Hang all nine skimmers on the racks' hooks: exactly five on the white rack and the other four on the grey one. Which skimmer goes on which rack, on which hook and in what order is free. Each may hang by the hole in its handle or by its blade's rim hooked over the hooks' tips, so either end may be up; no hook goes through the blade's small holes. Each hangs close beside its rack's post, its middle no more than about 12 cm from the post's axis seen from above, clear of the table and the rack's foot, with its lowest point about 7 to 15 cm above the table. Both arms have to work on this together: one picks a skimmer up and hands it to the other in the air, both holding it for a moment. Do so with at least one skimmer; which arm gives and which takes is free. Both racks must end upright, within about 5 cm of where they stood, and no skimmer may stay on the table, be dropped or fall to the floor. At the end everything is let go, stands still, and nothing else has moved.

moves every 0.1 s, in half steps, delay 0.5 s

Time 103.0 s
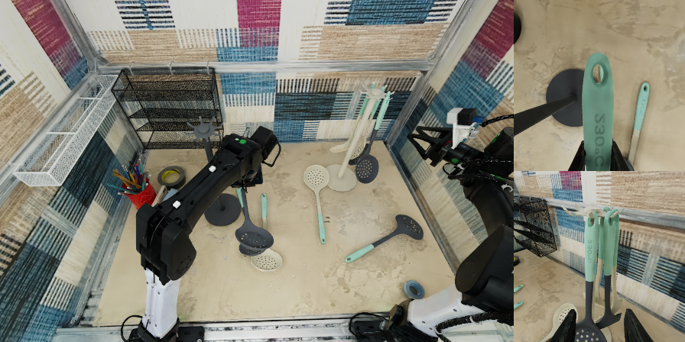C551 R608615372440505580580498560039 L484654359486590541599511510018

L506376448556570448490
L486366457563548439490
L475356467567534433490
L459356486567514431490
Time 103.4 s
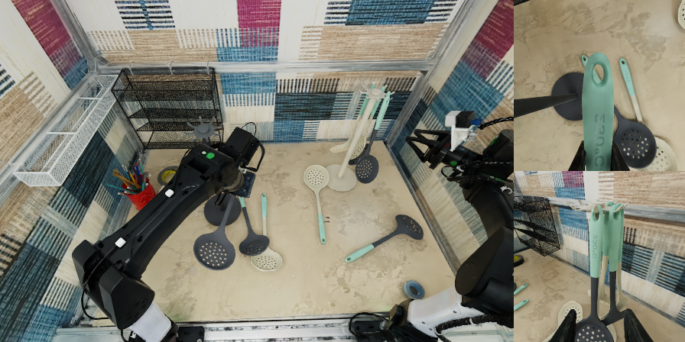C551 R606616371439507579579501561039 L483640346511586550594508466018

L450358498567504435490
L445384518560496447490
L443406529556490456490
L470466549533496471490
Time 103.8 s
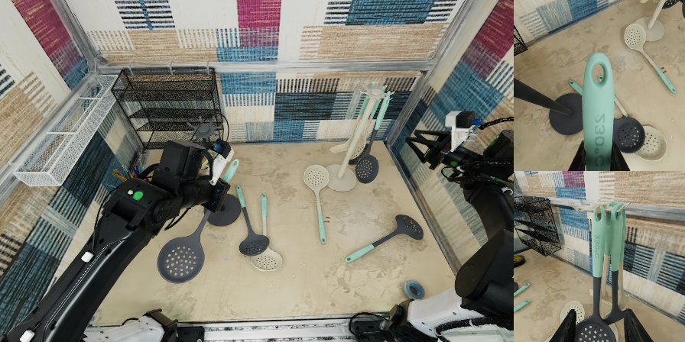C551 R606616370439507579579501561039 L475623335542565563583499445018

L493516562515504483490
L512516553509510488490
L514500535508510492490
L513480523512510495490
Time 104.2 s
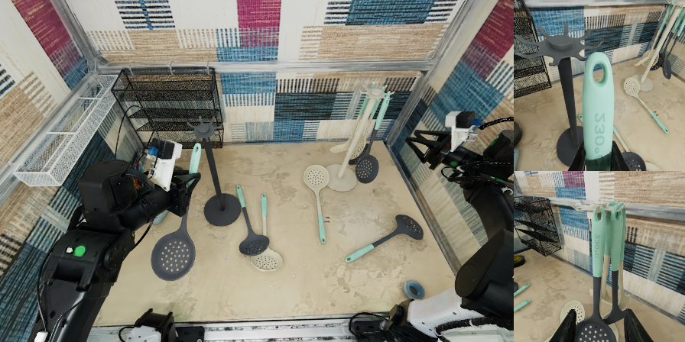C551 R606616370439507579579501561039 L460607332549531582587492451018

L513466513516508495490
L513470513514508495490
L511474513512508495490
L510478510510508496490
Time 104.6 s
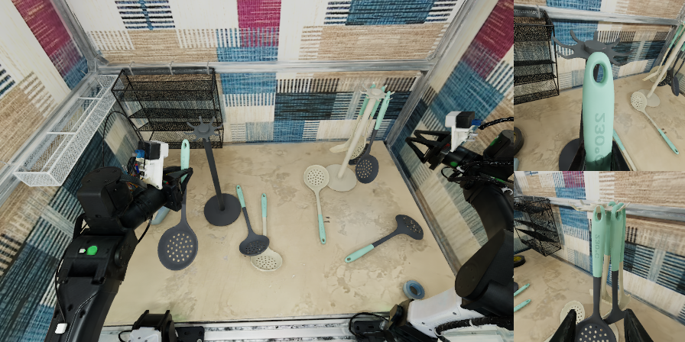C551 R606616370439507579579501561039 L456611338547524585588487455018

L508486508508506498490
L504490506
L502494504
hold
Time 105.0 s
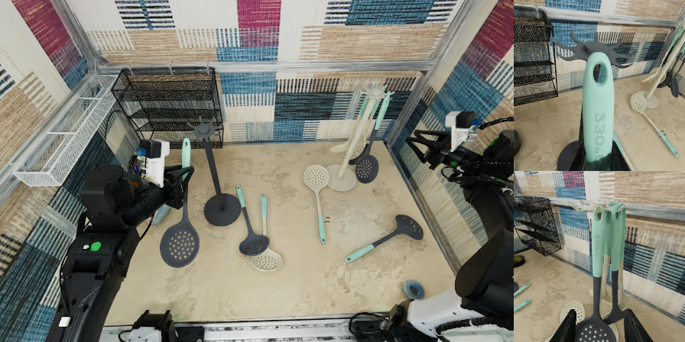C551 R606616370439507579579501561039 L457610339548522585588486454018

hold
hold
hold
hold
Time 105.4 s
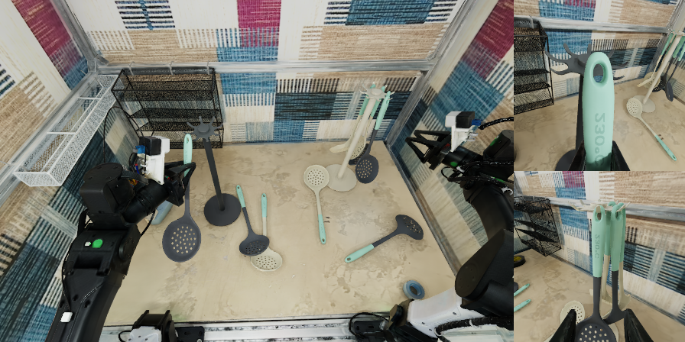C551 R606616370439507579579501561039 L458608340551518584586487451018

hold
R500530496490508494500 L500508508502500504490
R500562492481518487500 L501514516508502508490
R500560490480518489500 L501512516508502508490
R493566478477516481500 L501516518506502506490
R487568469475516473500 L501512516506500504490
R487554471481512475500 L501508512506500504490
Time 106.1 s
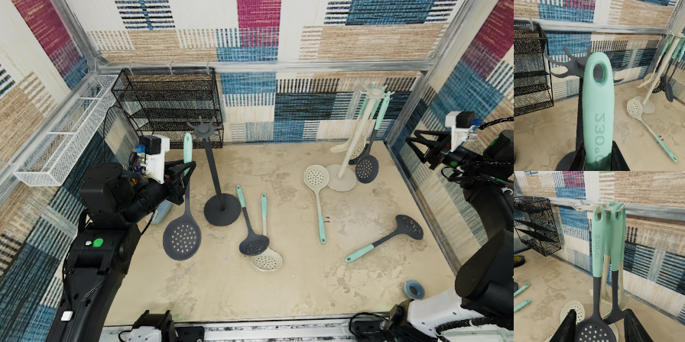C551 R606616370439507579579501561039 L458608340551517584586487450018

R484562465477508471500 L501510514
R484570461476508465500 L499510516
R476578451474504459500 L499514518
R473578443472500455500 L499520518
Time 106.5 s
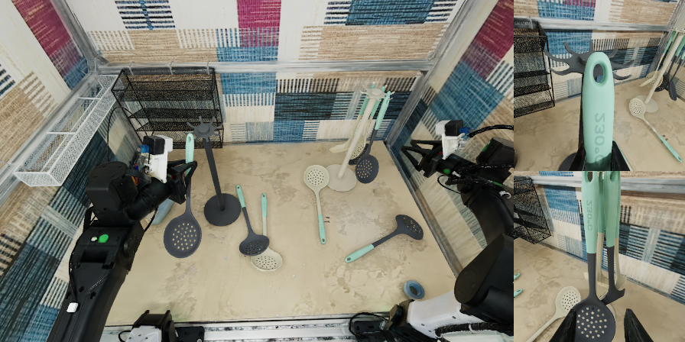C551 R607625369448519583585501553039 L458610343551517584586489450018

R475572443474494451500 L505516516504504504490
R477568443474490451500 L511510517504506502490
R479570443474486451500 L516504511508514502490
R479568441472484453500 L520502505510520500490
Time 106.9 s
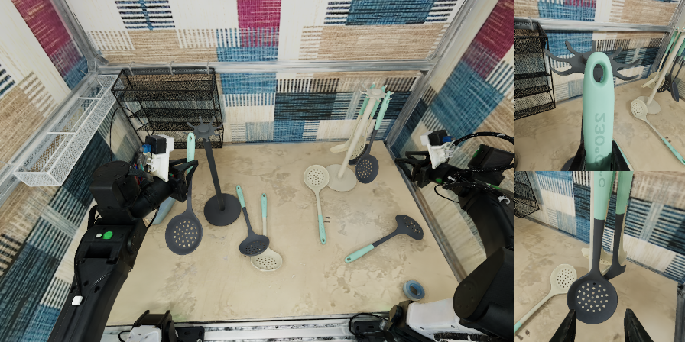C551 R604634365456534583587494549039 L458612345551517584586490450018

R481562441474480453500 L516500501512524499490
R483558441474476455500 L510498500512526499490
R483556441474474457500 L504496500512526497490
R483554441474474457500 L506494500514526497490
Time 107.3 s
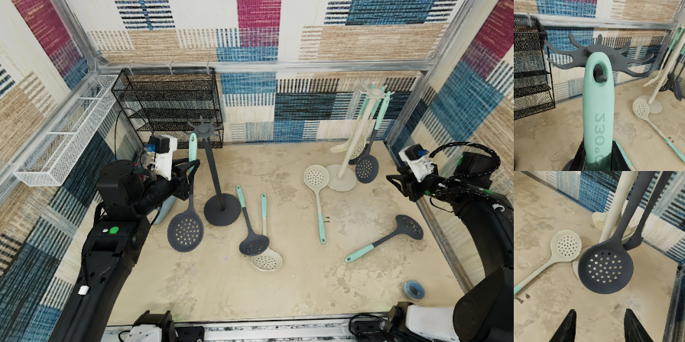C551 R599644357464553577582479553039 L459614348552517584585490449018

R483552441474470459500 L508496498514526497490
R485548443474468461500 L508496498514526497490
R489546443474466463500 L506496498512526497490
R487546443474466463500 L506494498512526495490
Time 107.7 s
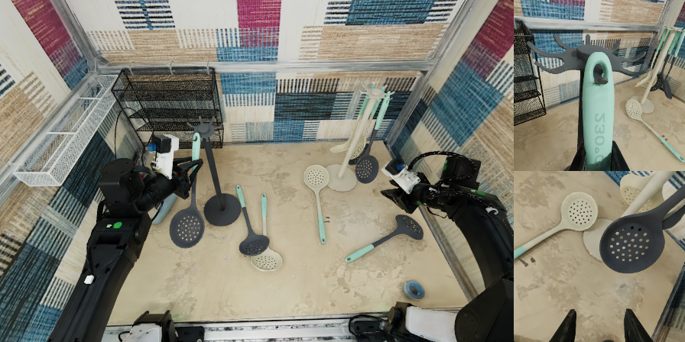C551 R596653351471569567570468564039 L460615349560513579580490441018

R487546443472464465500 L506494496512526495490
R487546441471462467500 L506494496512524493490
R491544444471462469500 L504494496512524493490
R491546444469460471500 L504492496510522492490
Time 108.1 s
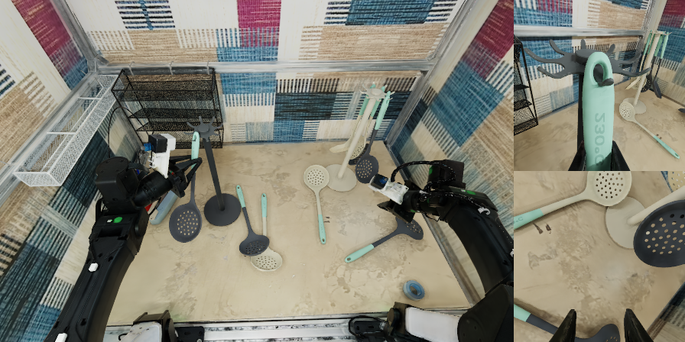C551 R593660344477581555553463576039 L459615350568508573573491433018

R491546444467460471500 L504492496510522492490
R491546444467458473500 L504492496510522492490
R491546442467458473500 L502492496510520492490
R491544442465458474500 L502492496510520494490
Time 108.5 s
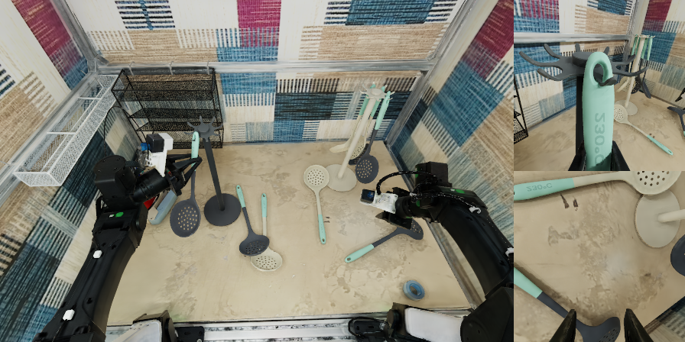C551 R590665338484589543531464588039 L460615351576502565565492425018

R489542441465456476500 L500500502506516494490
R491540444465458478500 L498508506500512494490
R496530452473468485500 L498508504498508494490
R496526456475472487500 L496506502496504496490
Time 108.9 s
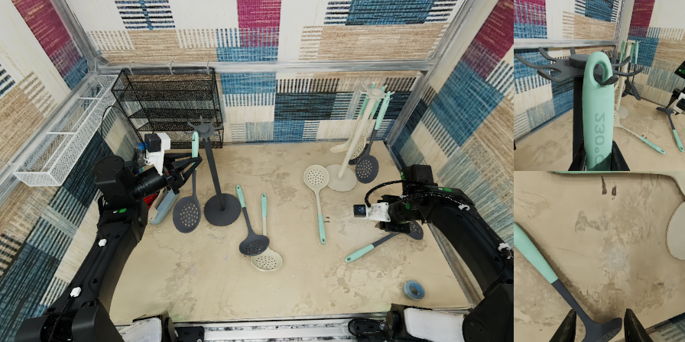C551 R589670333491595530508470595039 L460615352582497557557492418018

R496524456475474487500 L496506500
R494524458474474489500 L496506502
R496522458476478491500 L498508502
R496520462476480493500 L498508504
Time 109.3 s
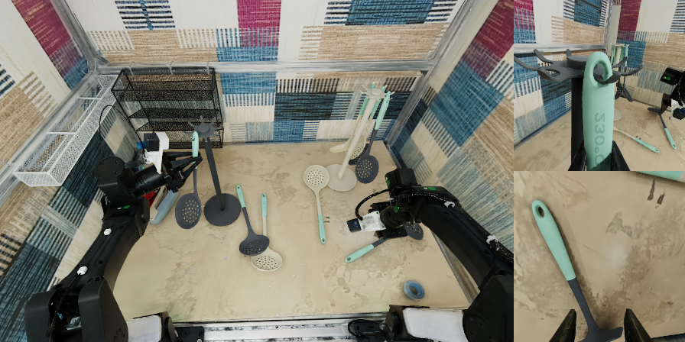C551 R587675328497598518485481597039 L460615353586493550550493413018

R494518462478482493500 L498508504
R492520462476482495500 L498508504
R492518462478484495500 L498506502
R496514466480488497500 L498506502
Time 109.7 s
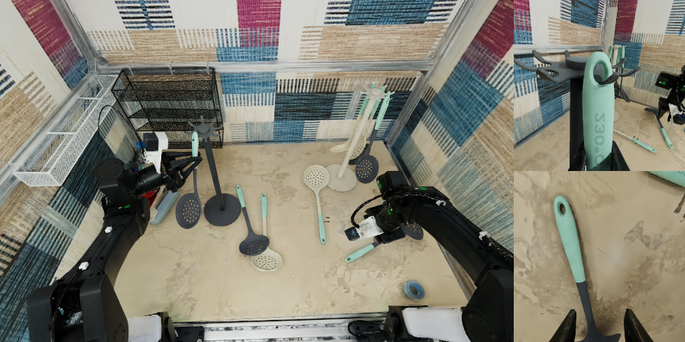C551 R586678325501599512473488596039 L460615352587492548548493413018

R497512468482492497500 L498502502
R499508470484496497500
R501508470484496497500
R499508470484498499500
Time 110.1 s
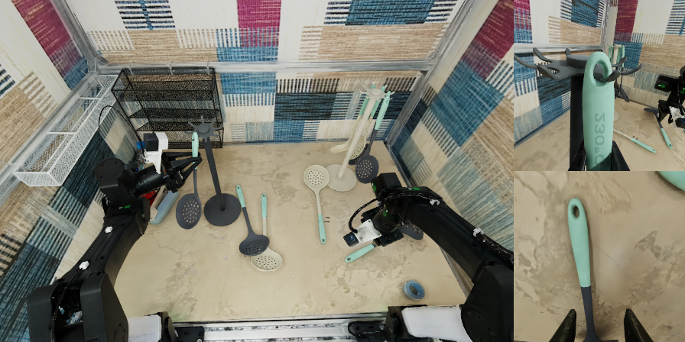C551 R585680324504600509465493593039 L460615352587492548548492413018

R501508472484498499500
R499506476486498499500
R499504482490498500500
R498500490
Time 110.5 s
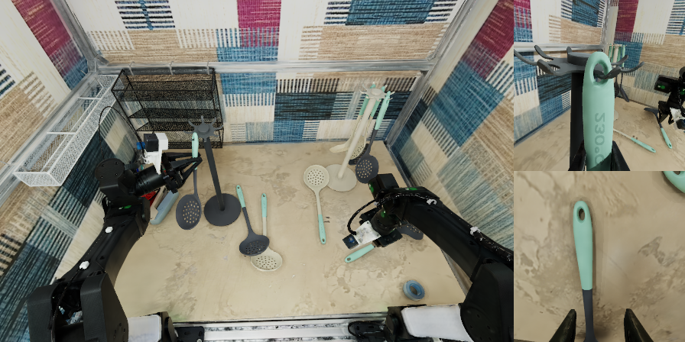C551 R584680323505600507462495592039 L460616352587492549548492413018

R500500496
hold
hold
hold
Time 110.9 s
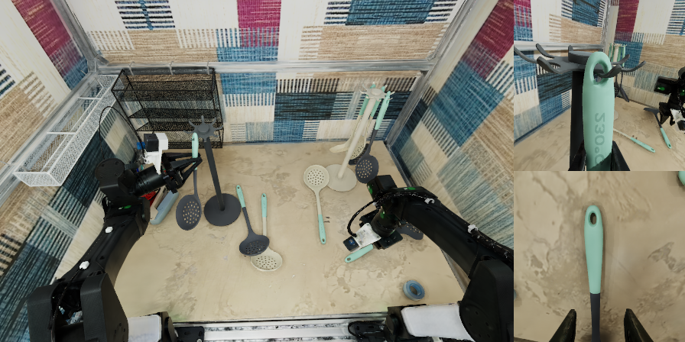C551 R584681320505600502461500592039 L460616352587493549548491413018

L500500502500498500515
R500500500 L500500502500500500515
R500508506504500500500 L491494488504504500513
R499514514508500500500 L483488471508508500500
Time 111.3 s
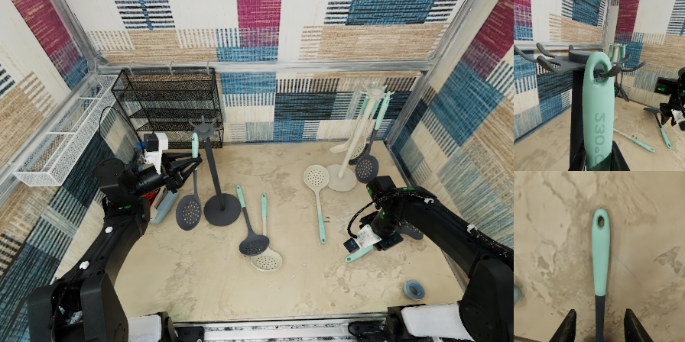C551 R584681319505600500460502592039 L460616352587493549548491413018

R499526522512502503500 L468486461510510502500
R499532532516502503500 L464488450510510502500
R499542526514502503500 L466502460496502496500
R497548520512502503500 L469516475485496487500
R499548512508502502500 L475526485473490481500
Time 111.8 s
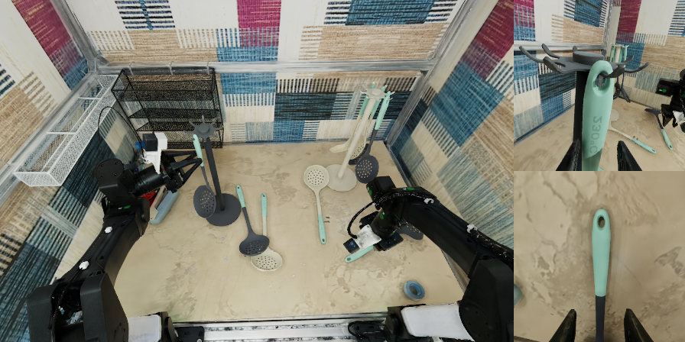C551 R584682319505600500460502592039 L458616353586492550549491414032

R499544512506502502500 L474526491469484479500
R499536512 L495528482467480481500
R500532510504502502500 L515534475467476483500
R500526506 L525544467462476488507
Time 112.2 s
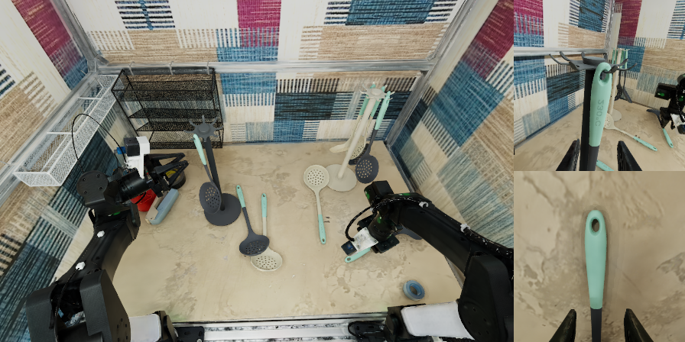C551 R584688320505600502460500592039 L450615349585490552551490415032

R502522502502502502500 L523554469462474494507
R500514504 L511562472460470500505
R500506506 L503570472458468506500
R500502510 L502570466461470512500
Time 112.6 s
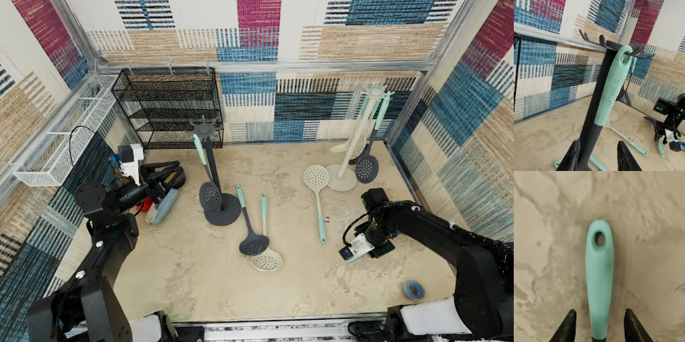C551 R584695319505600502460500592039 L447620347579490561556472422032

R500502508 L504568462465474516500
R500502506 L503558468473482515500
R500502506 L503550470477488517500
R500500504 L503540474483490517500
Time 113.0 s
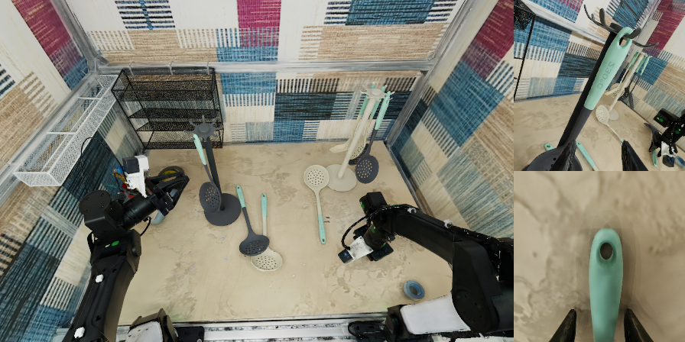C551 R584698318505600501460501592039 L450623341570497572564458436039

L507528472487494517500
L509510476495498516500
L509496480501500514500
L511484482505502512500
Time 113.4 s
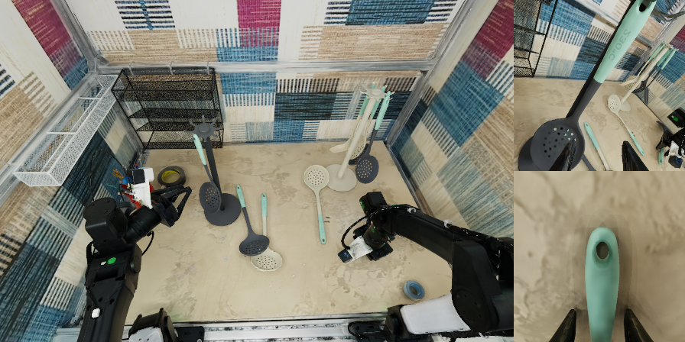C551 R584698319505600502461500592039 L450630336559512580575454452039

L515472483510504510500
L515466483514506511500
L515468485514506511500
L513472489512506509500
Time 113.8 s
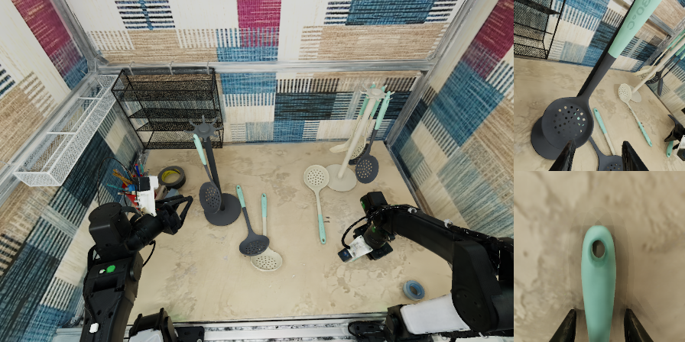C551 R584698319504600502461500592039 L450636333553523581580454461039

L512476493510506506500
R500500500498500498460 L510476494510506506500
R500500500500500498460 L510476494510508504500
R500500500500500498482 L510474494510508504500
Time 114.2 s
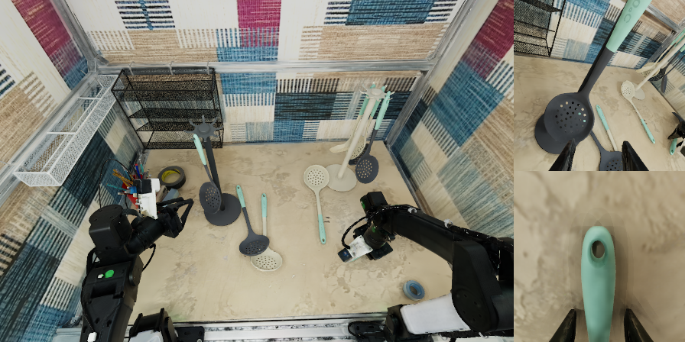C551 R584698319504600502461499592039 L450635331551525582582457462039

R500500500500500500482 L510476494510508504500
R502500500500500500482 L510484494506506502500
L508494494504506500500
L506498496
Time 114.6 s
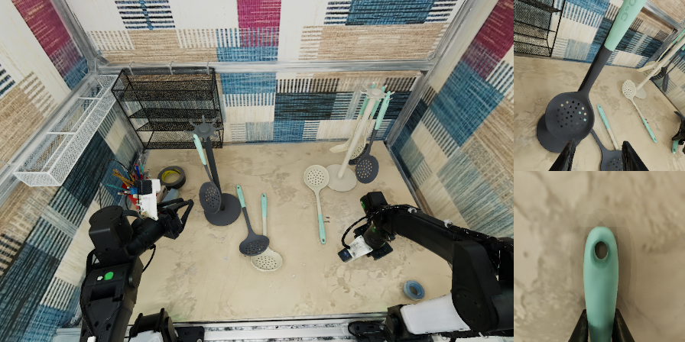C551 R584698319504600502461500592018 L451635330551525582583459462039

hold
hold
hold
hold
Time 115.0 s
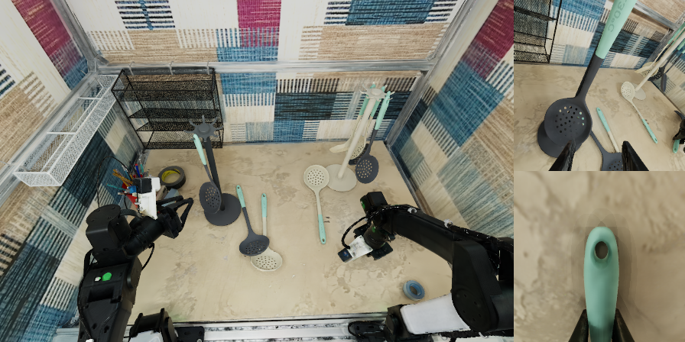C551 R584698319504600502461500592018 L451632330552523582583462458039

hold
hold
hold
hold
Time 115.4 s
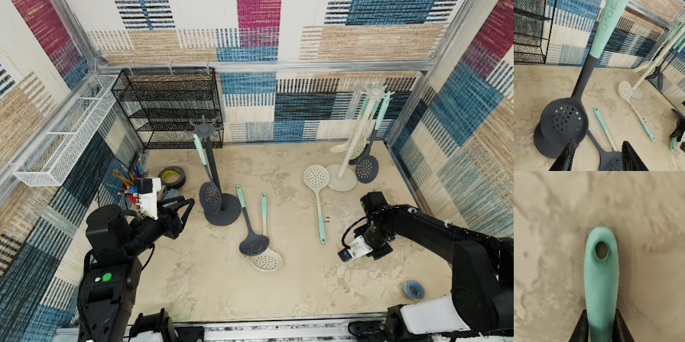C551 R584698319504600502461500592018 L452632330554523581582462457039

R501484486492500498490 L508530504482498507500
R501468472486500497490 L516560509465496514500
R501436472486502497490 L536584508451500530500
R501410482490504498490 L544600508442504541500
R499376522512520499490 L558608503436506551493
R498358550530536499490 L562608499433506559493
R497362566542554504490 L558608503427496557495
R499372572548566506490 L548602508427482555500
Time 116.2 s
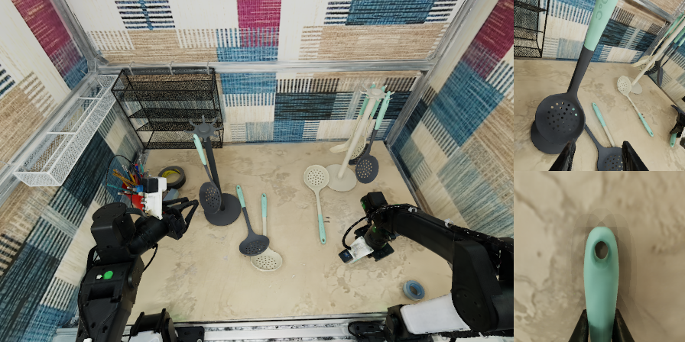C551 R585697317505600498461504592018 L456634330555529578582462457039

R499388566548574512490 L531604517428460553500
R499396566549576516490 L523604519432446551500
R499392568551578522490 L515600525440434549500
R499386572553578524490 L509596528448428548500
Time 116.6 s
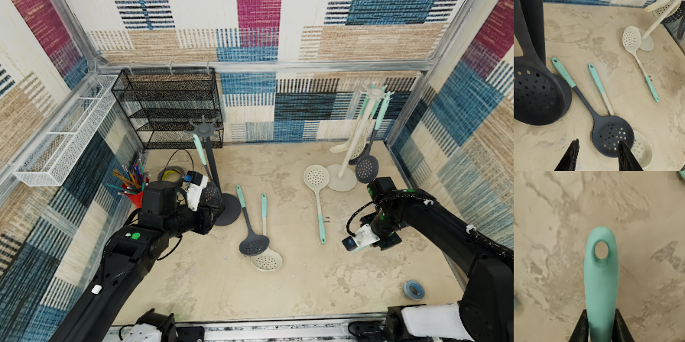C551 R584680322504600506470496595018 L471649331553563556584466458033

R498378580557578531490 L503588530460428544500
R498374582561576533490 L495582526468432541500
R498372580560574539490 L489570522476442535500
R498368580562572543490 L487562521481452529500
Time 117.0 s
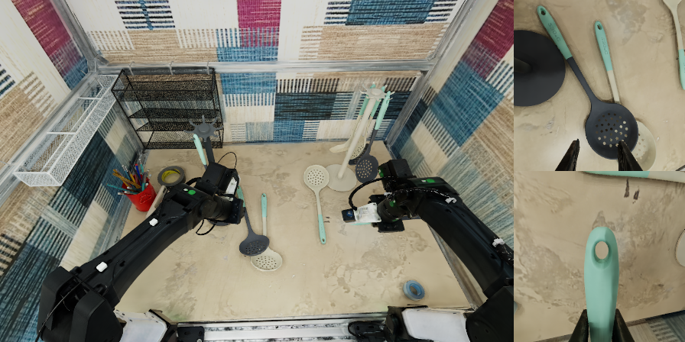C551 R584665331503597525503475597018 L483663337531589533594475477033

R496362580562570547490 L482540507487466523500
R498360580564570551490 L476524493489478520500
R496356580564566555490 L471512483491488518500
R496354580566564557490 L475508483493492516500
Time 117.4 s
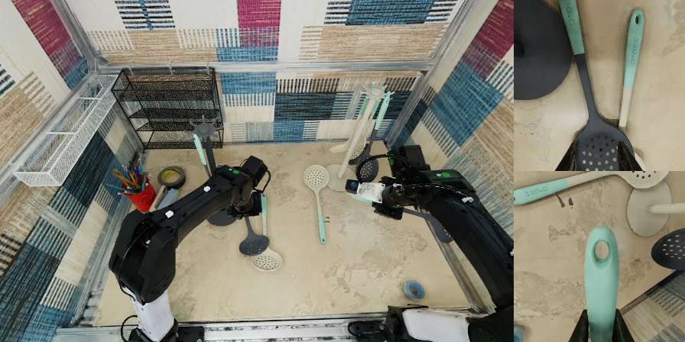C551 R584652340504590542540460582018 L490677344508597521599490509033

R494352580565560561490 L477508485493494516500
R494350580565558563490 L477508485493496516500
R492352580565552565490 L481508487493496514500
R493352578565548567490 L484508489494498510500
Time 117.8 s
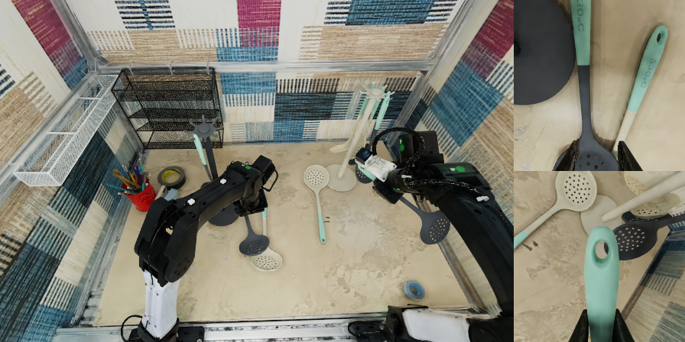C551 R584638349505580560571456554018 L491682348501598517597495524033

R492360580563538561490 L490508492496500506500
R492368584562530553490 L496504496
R490418582546520536490
R491464578531514523490
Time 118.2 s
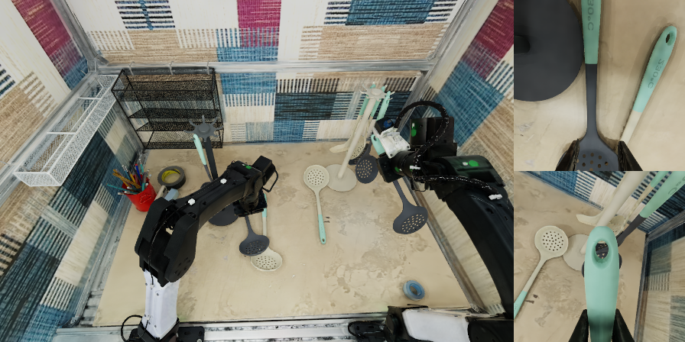C551 R584623358505566575593468521018 L490682348498599516597498526033

R494472556523508513490
R494466536522506509490
R495452520524504507490
R495448516524504505490
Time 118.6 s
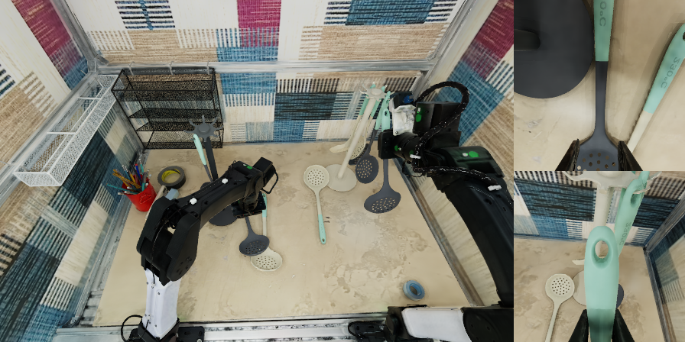C551 R583612368506552585600491499018 L488683346494599514596502527033

R495450514522504505490
R495452512522504503490
R495454512520502503490
R498460508516502503490
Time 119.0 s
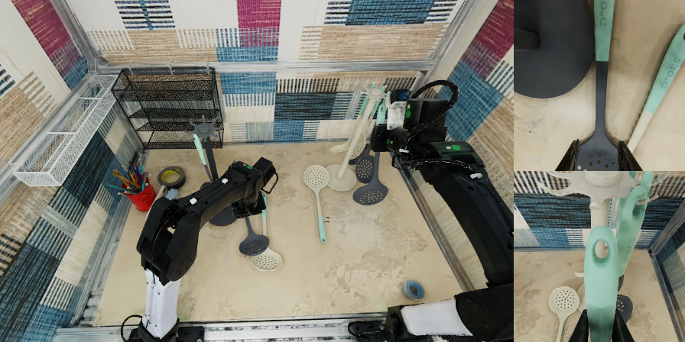C551 R583615375506551586600497495018 L488683346494599514596502527033

R500470504512502503490
R500476500508500500490
R500482498506500500490
R500486496
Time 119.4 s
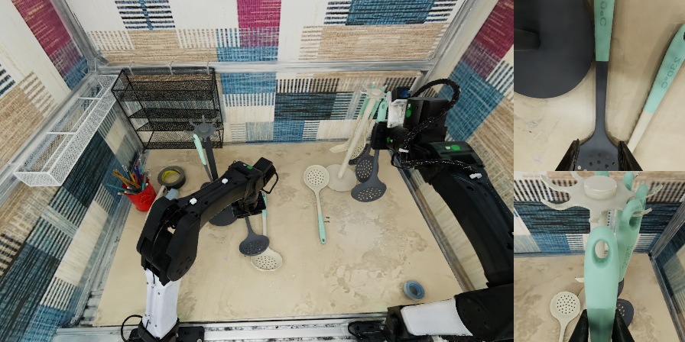C551 R583613376506548588600498494018 L488683346494599514596502527033

R500490496
R500492496
R500496498
R500500500
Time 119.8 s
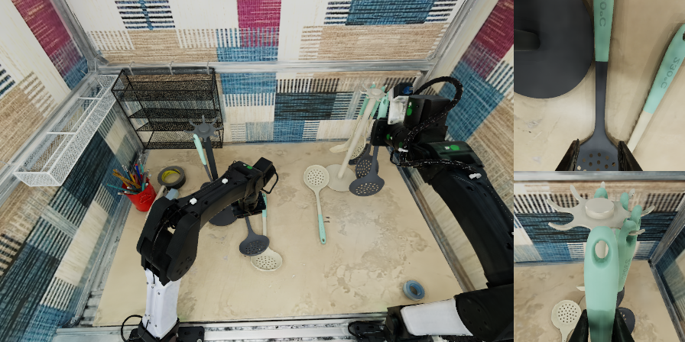C551 R582610377507544590600499493018 L488683347494599515596502527033

hold
R498502508500496492490 L502510506504500502500
R497506516501494486490 L503522514508502502500
R497510522501494488490 L505534516508502504500
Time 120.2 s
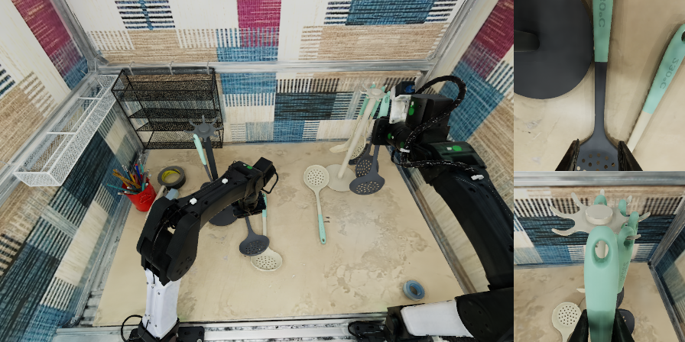C551 R583609377507542590600499493018 L488683347494599515596502527033

R497516526500496490490 L501542516508502506500
R499526530498496494490 L501548514508502508500
R497536532496498494490 L500548510506504508500
R500536536496498496490 L496546510506502506500
R502534538498500496490 L490540510504500506500
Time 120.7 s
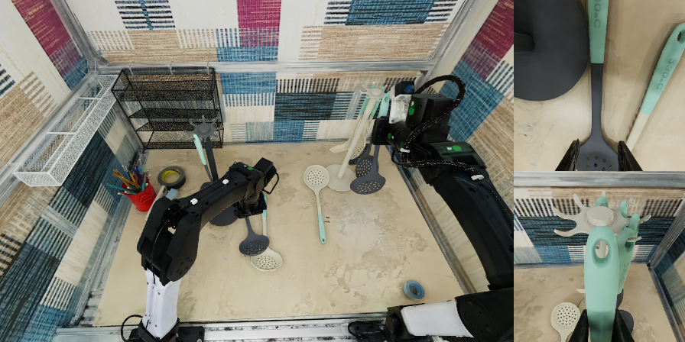C551 R582608377506541591600497494018 L489684347495599516597501526033

R502530536504500498490 L486534509504500506500
R502524534510500500490 L486530509502498506500
R503526530512500501490 L484526507502498506500
R503530526512498503490 L482522505500498506500
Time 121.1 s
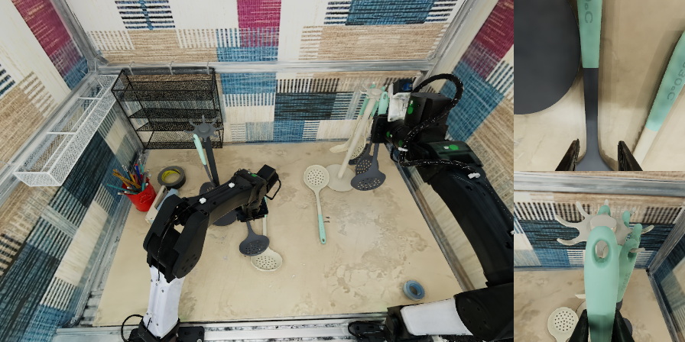C551 R582608379506539592600496495018 L490692348493598517597503524033

R503532520512498503490 L484514505
R501532516512498505490 L486508505
R504538510506500502490 L488506505
R504542508 L486504505
